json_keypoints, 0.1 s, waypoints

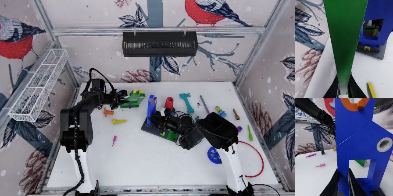R 381 48 121, 39 91 11, 92 -39 -4, 22. L 490 185 137, 35 -80 -49, -90 -15 -40, 16. Camera -126 71 876, 65 0 -76, -1 -100 0
{"right": {"points": [334.1, -61.8, 108.0, 362.2, 55.9, 121.5, 400.6, 39.5, 120.1]}, "left": {"points": [448.8, 280.7, 195.4, 474.2, 182.0, 129.5, 506.6, 187.2, 144.0]}}

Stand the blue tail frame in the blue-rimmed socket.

{"right": {"points": [333.3, -61.1, 98.8, 372.5, 52.5, 106.3, 390.8, 44.5, 105.2]}, "left": {"points": [448.9, 280.1, 196.0, 481.0, 183.0, 132.6, 499.1, 185.7, 140.7]}}
